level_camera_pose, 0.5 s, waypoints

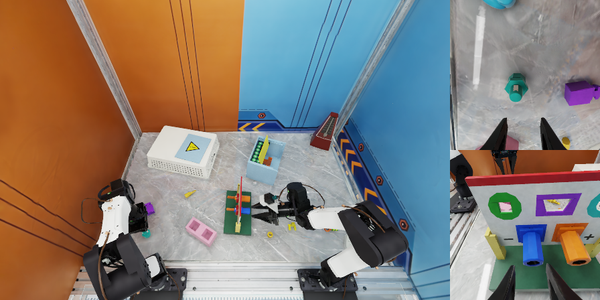R 119 806 350, -95 31 6, 7 1 100, 36. L -323 818 300, 5 100 5, -31 -3 95, 38. Camera 900, 0 77 64, 100 0 0
R530702337405531506507501600036 L419705325505600505469497595038

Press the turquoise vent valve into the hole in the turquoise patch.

R530702337405531506507501600037 L418705322501600499466501594038
